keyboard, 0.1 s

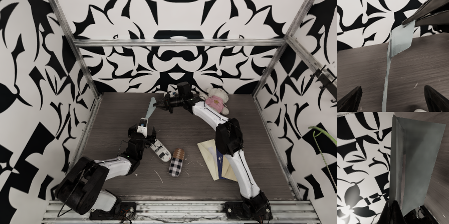R -64 712 610, -96 28 2, 26 92 -29, 1. L -120 761 494, 9 27 96, 98 14 -13, 88. Camera 904, 1 78 62, 100 -1 0

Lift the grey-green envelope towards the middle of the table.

R> x1 L> x4
